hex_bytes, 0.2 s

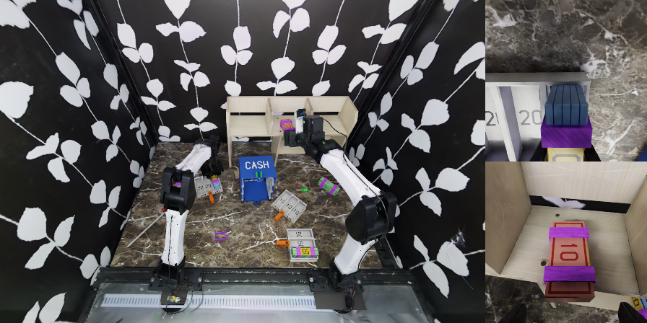R 230 592 653, -14 49 86, 99 0 16, 79. L -138 824 582, 2 100 8, 95 -5 32, 26. Camera 883, 1 77 64, 100 -1 0

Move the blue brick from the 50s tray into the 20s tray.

8008008008008008002597B582082E81980E822E4A
